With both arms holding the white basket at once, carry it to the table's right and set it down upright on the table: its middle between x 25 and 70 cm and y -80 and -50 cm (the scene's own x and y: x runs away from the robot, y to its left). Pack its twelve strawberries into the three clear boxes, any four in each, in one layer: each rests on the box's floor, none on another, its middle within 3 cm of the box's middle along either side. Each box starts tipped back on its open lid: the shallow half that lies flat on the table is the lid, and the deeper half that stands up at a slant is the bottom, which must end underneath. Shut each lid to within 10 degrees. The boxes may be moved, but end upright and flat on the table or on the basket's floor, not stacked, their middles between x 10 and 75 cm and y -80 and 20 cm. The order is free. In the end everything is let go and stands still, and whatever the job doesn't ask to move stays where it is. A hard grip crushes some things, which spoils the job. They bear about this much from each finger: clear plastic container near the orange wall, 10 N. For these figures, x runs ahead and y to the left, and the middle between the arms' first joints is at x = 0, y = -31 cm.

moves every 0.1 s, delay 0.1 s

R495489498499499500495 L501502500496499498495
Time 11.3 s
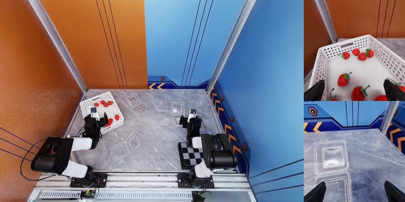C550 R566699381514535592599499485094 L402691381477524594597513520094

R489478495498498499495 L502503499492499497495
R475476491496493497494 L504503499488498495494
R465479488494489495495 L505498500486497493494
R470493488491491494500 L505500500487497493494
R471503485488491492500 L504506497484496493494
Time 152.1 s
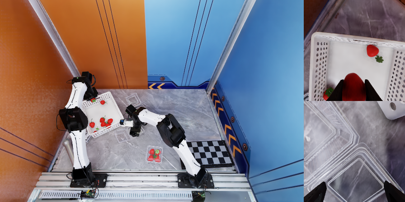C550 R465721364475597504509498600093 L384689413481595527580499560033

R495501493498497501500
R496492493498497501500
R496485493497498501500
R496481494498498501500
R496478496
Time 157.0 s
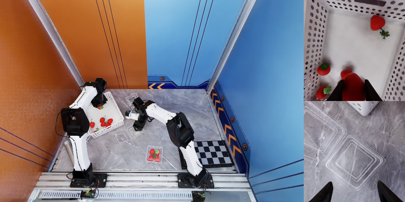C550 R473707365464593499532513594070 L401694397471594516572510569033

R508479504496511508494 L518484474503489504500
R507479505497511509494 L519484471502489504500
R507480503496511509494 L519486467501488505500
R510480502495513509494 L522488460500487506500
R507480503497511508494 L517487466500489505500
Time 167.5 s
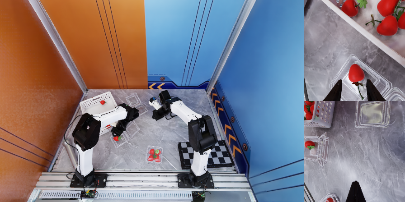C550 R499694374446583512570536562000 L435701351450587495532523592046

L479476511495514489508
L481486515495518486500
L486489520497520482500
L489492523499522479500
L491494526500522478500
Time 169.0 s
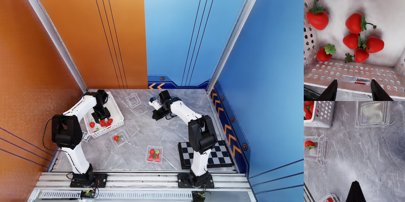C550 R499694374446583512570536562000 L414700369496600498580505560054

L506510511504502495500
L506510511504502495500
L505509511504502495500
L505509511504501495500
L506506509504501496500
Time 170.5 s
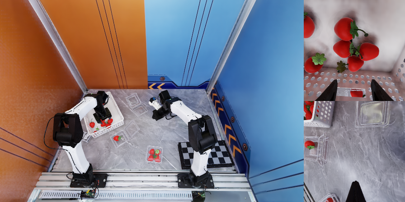C550 R499694374446583512570536562000 L415704373500600501581499558054

hold
hold
L497499503500505500500
L494499506499509501500
L491499510499517502500
L487499514498522502500
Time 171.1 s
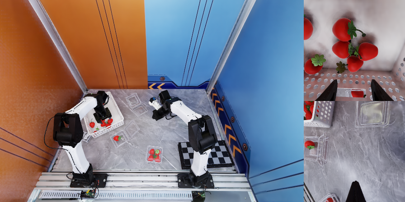C550 R499694374446583512570536562000 L415705374500600501585499553054

L483498514497525503500
L481497513496527504500
L481497512496528505500
L481497511496529505500
L484498506496522504500
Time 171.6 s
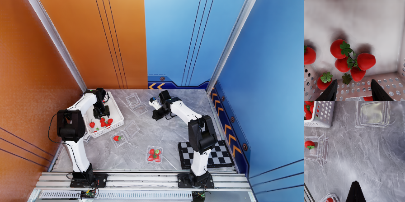C550 R499694374446583512570536562000 L410705381499600499597501525054

L485498505496520504500
L485498504496518504500
L486498506497517504500
L487498504498513504500
L488498503498513504500
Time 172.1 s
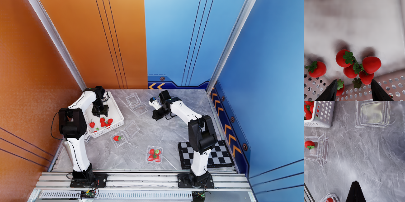C550 R499694374446583512570536562000 L407705383497600497600503504054

L488498504498513504500
L487498506498513504500
L487498506497512504500
L489498504498509503500
L491498501498506502500
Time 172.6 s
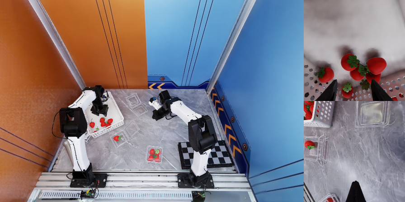C550 R499694374446583512570536562000 L405705386494600497599505489054

L493498499498503502500
L494498499
L494498500
L494499500
L495499500
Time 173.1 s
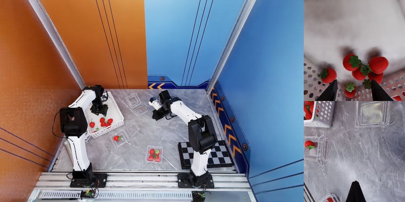C550 R499694374446583512570536562000 L404704385494600496599506487054

L496499499
L498500499
hold
hold
hold
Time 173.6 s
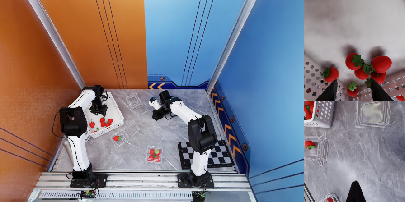C550 R499694374446583512570536562000 L403704385493600496599507486054

L499510501
L498520502499499500500
L497529502
L497535501
L498531501
L498525503
L499520504
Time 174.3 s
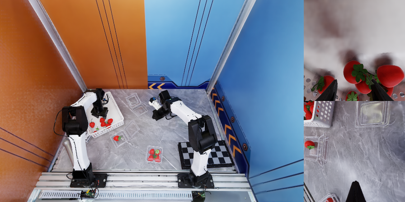C550 R499694374446583512570536562000 L402714385493599493599506487054

L499520503
L499516501
L499512501
L499508501
L500506501
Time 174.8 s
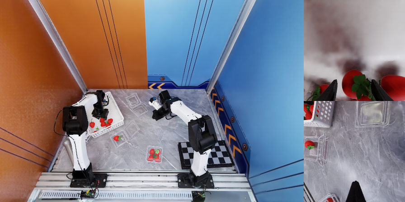C550 R499694374446583512570536562000 L401718385493600494599507487054

L500506499499500500495
L500506499499500500495
L501505498499500500494
L501503499500500500494
L500501499500500500494
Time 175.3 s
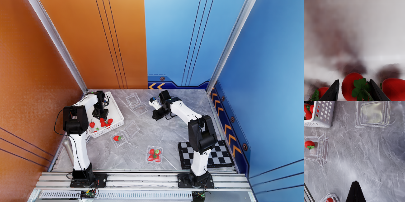C550 R499694374446583512570536562000 L401719385493600493599507487045

L500499500500500500494
L500498501500500500494
L500498501500500500494
L501498501500500500494
L500498500500500500494
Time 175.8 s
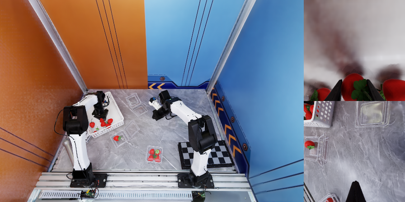C550 R499694374446583512570536562000 L401719385493600494599507487037

L500498501500500500494
L500498501500500500494
L500499500500500500495
L501499500500500500495
L500499500500500500507
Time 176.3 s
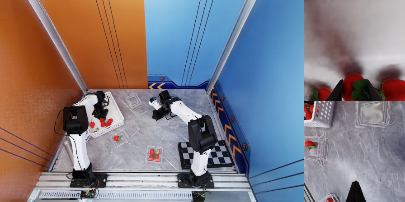C550 R499694374446583512570536562000 L401719385493600494599507487035

hold
L502485501
L503472502
L506453500
L509442495
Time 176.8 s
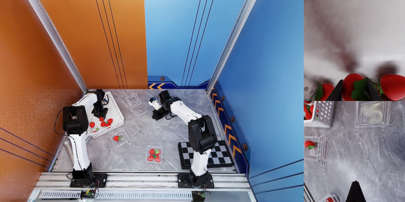C550 R499694374446583512570536562000 L401713387492600495599507487035

L514436483
L520432474
L527444463501493499500
L530456459503486499500
L522473466503486498500
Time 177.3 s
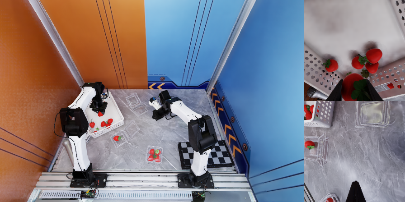C550 R499694374446583512570536562000 L408693381492600495599508490035

L523487468504484498500
L526496469505481497500
L526498470505482497500
L530493474509481497500
L531492475511479497500
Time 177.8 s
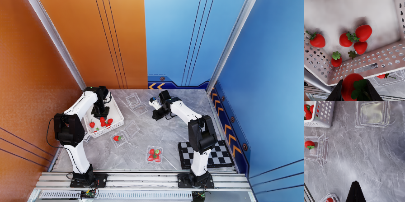C550 R499694374446583512570536562000 L416692367492599494599509507035

L527494476510480497500
L528496476510479496500
L529498475511478496500
L527499476509480496500
L528500475509480496500
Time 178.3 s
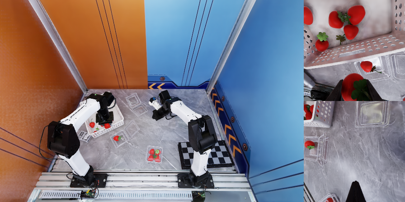C550 R499694374446583512570536562000 L427692355492600499596508527035

L528501474510478496500
L526503473509479496500
L526507474509478496500
L522510479509477497500
L517512483508478497500
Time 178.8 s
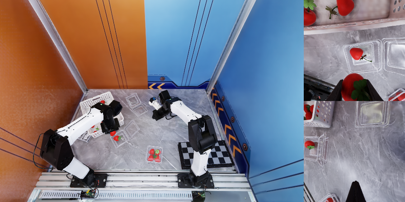C550 R499694374446583512570536562000 L437694344493600505589504546035

L512514490507484498500
L506514497507489498500
L504514500506493498500
L503512501506495498500
L504509501505497498500
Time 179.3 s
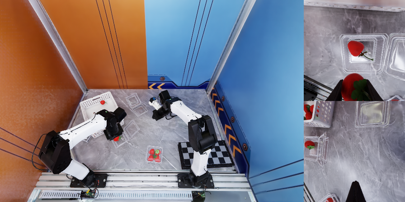C550 R499694374446583512570536562000 L440701340493600506582502557035

L503508500505498499500
L502508500504498499500
L502509499504499499500
L502509499503499499500
L502507499503499499500
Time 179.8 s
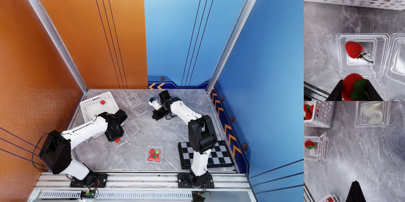C550 R499694374446583512570536562000 L441704340493599508582501557035

L501504499503499500500
L500502499
L499502498
L499502498
L499502498
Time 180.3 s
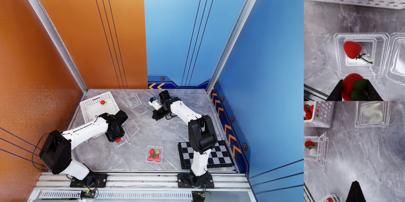C550 R499694374446583512570536562000 L442705340493599509582500558035

hold
hold
L500497501
L500498501
hold
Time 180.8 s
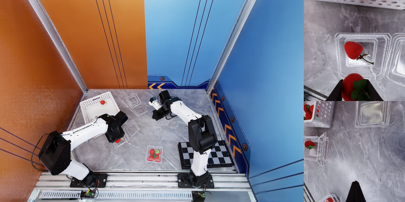C550 R499694374446583512570536562000 L441705340493599511581499558035

hold
hold
L499510499
L498521499
L497528499
L498529502
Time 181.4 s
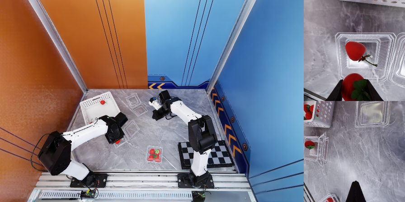C550 R499694374446583512570536562000 L440710338493599510581500558035

L501526505
L502523505
L502521505
L501520505
L501516504
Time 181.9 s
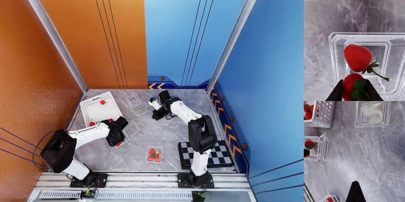C550 R499694374446583512570536562000 L441718339494599511581499558035

L500511503
L500506503
L499505502
L498505500498500501514
L498505500498500501506
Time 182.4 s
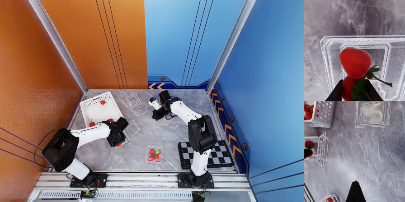C550 R499694374446583512570536562000 L441719339494599512581498558040

L498504500
L499503500
hold
hold
hold
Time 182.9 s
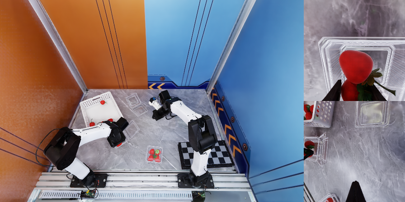C550 R499694374446583512570536562000 L440720339493599510581500558041

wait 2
L500488500
L500477500
L500461500
L500448500
L496437502501501499517
L491434502499501500517
L486452503499508501509
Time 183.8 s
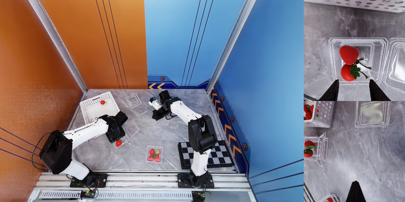C550 R499694374446583512570536562000 L441703344495599514581496559057

L484471502499516502500
L481488504499523503500
L483491511501527502500
L485491519503529500500
L487491524505530499500
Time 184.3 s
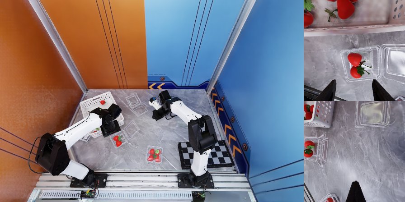C550 R499694374446583512570536562000 L433697347494599513592500540057

L489490527506531498500
L491490531507532498500
L493490533507532497500
L493491534507532497500
L493492534507532497500
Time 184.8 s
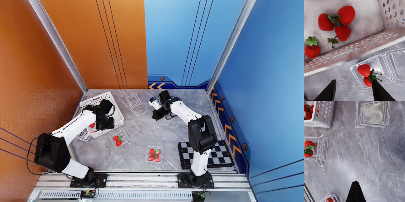C550 R499694374446583512570536562000 L425696357499599517600499509057

L493492534507532497500
L494491534508532497500
L494491535508532497500
L494492534508532497500
L495493534508532497500
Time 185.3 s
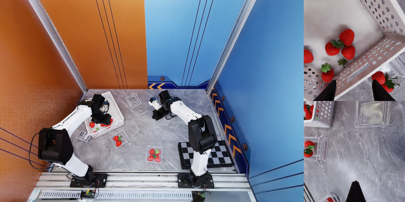C550 R499694374446583512570536562000 L417696367506598519597499475057

L497496530508532497500
L499499528508532497500
L503504524508525497500
L506507520507517497500
L508508517506510496500
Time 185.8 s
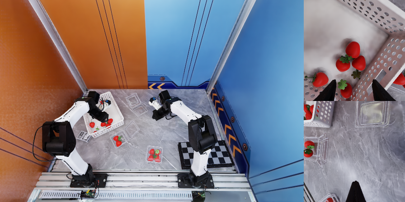C550 R499694374446583512570536562000 L413700375512597519585500448057

L508507515505506496500
L507508512504504496500
L506508509503503496500
L506508508503502496500
L506508508503502496500
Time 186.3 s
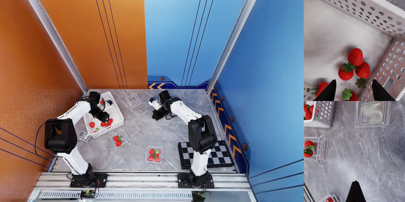C550 R499694374446583512570536562000 L413703378513597521583501444057

L506509508502502496500
L506506507502502496500
L506503505502501495500
L507500504503501495500
L507500504502501495500
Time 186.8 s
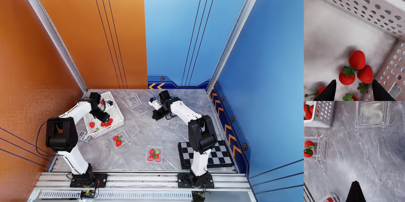C550 R499694374446583512570536562000 L412705379513597521582501443057

L508499503502501496500
L508498504502501496500
L506498503502501497500
L505499502501501497500
L503499501
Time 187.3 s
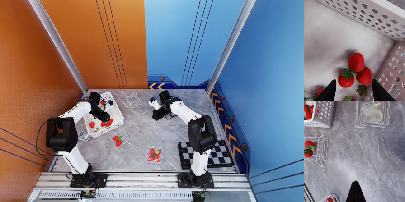C550 R499694374446583512570536562000 L414705379516596523582499443057

hold
hold
hold
hold
L502510502499499499500
L504520505498499497500
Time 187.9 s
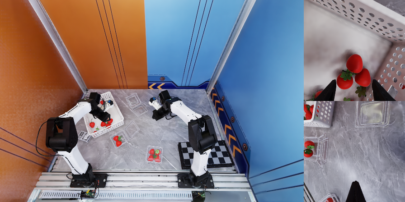C550 R499694374446583512570536562000 L415705380518596523582499443057

L506528506497499496500
L507531506496499495500
L507524506498498496500
L506518507500498497500
L505515507
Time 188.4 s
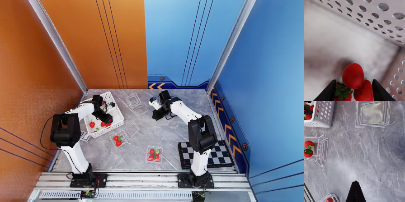C550 R499694374446583512570536562000 L416715381522596519582493443057

L506516506
L505512504
L503508502
L503503501
L503502500
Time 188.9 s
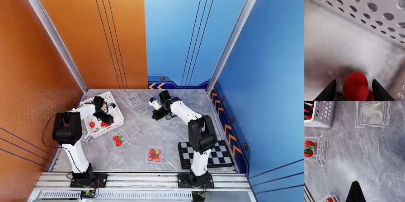C550 R499694374446583512570536562000 L416719383522595520582493443057

L503503499499499500495
L503503499499499500495
L502502499499499500494
L501502499499499500494
L500502499499499500494
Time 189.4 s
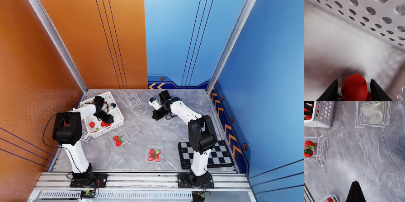C550 R499694374446583512570536562000 L417719383522595520583493444049

L500502499499500500494
L500501499500500500494
L500500499500500500494
L500499500500500500494
L500498501501500500494
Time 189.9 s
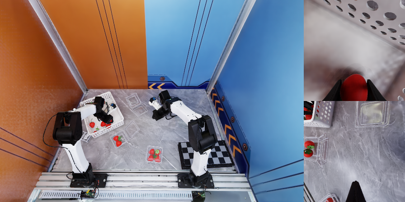C550 R499694374446583512570536562000 L417720382522596520583492444038

L500498501501500500494
L500498501501500500494
L500498501501500500494
L500498501501500500495
L500498501500500500495
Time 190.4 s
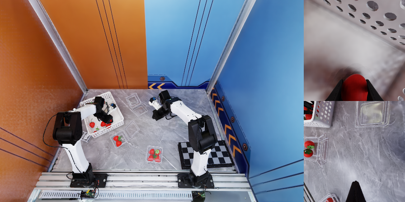C550 R499694374446583512570536562000 L417720383522595520583492444035

L500498500500500500507
hold
L497485497
L494471494
L490450491
L489430491
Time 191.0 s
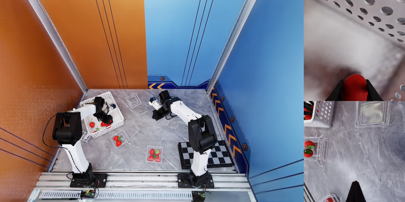C550 R499694374446583512570536562000 L417717380522596517583491445035

L492421488503501500500
L497424481
L511449467497508500500
L520471459494513500500
L524487458493516500500
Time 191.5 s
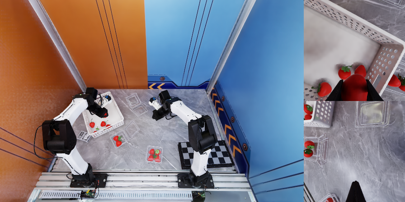C550 R499694374446583512570536562000 L417692377522595522581494442035

L527495458493517500500
L527498458494517500500
L528498458495517499500
L520496470498512499500
L519497471498512499500
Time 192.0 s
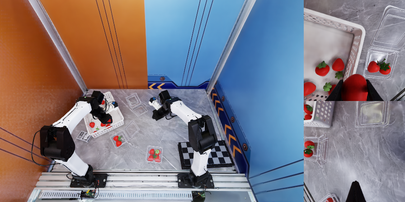C550 R499694374446583512570536562000 L429691362526596510568489427035

L521500469498512499500
L526502463497515499500
L520499472498511499500
L519502474499512499500
L518507474498512499500
